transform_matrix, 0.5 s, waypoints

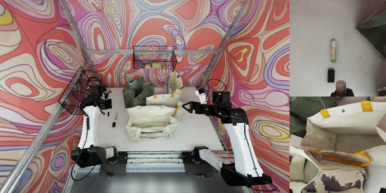R 234 -209 349, 57 54 -62, 24 -83 -50, 92. L 304 343 272, 50 2 -86, 9 -100 3, 9. Camera -124 67 893, 63 1 -77, 0 -100 -1
right matrix: 0.786 0.242 0.568 0.234 -0.134 -0.831 0.540 -0.209 0.603 -0.501 -0.621 0.349; gripper: 0.092
left matrix: 0.859 0.086 0.505 0.304 0.087 -0.996 0.021 0.343 0.505 0.026 -0.863 0.272; gripper: 0.009

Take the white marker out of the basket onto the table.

right matrix: 0.786 0.243 0.568 0.234 -0.134 -0.831 0.540 -0.209 0.603 -0.501 -0.621 0.349
left matrix: 0.928 0.155 0.338 0.354 0.146 -0.988 0.052 0.323 0.342 0.001 -0.940 0.078; gripper: 0.002
